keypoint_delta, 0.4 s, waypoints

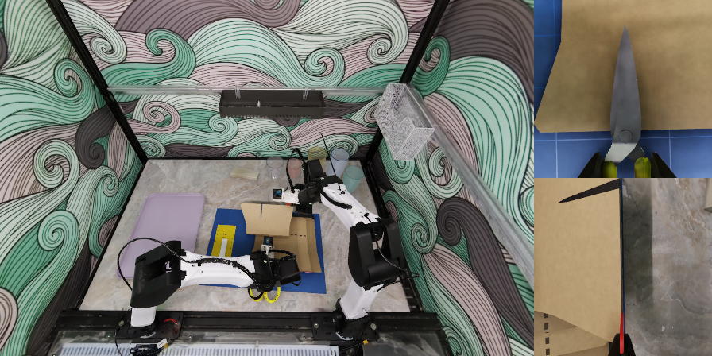R 92 753 506, -39 86 31, 6 -32 95, 2. L -7 840 289, 3 89 45, 100 1 -9, 34. Camera 887, 0 76 65, 100 0 0

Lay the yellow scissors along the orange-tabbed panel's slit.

R500500500500498504500501496 L506509503483494514510494509
